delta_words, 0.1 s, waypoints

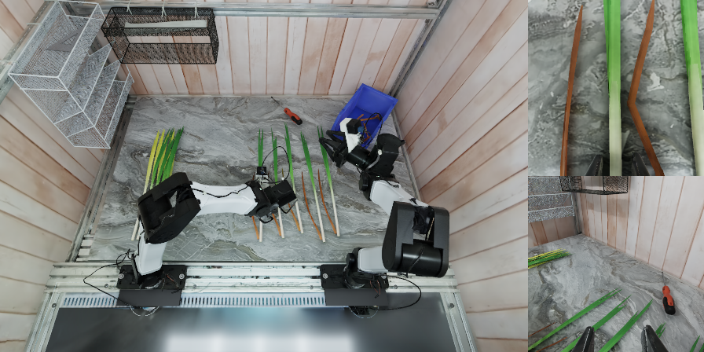R 195 681 512, -73 10 68, 68 2 73, 32. L -3 881 391, -1 87 50, 100 0 1, 22. Camera 895, 0 88 48, 100 -1 0

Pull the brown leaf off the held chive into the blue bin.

R up 1 tipaway 0 open 1 L left 1 down 3 near 1 tipnear 1 tipleft 1 close 3
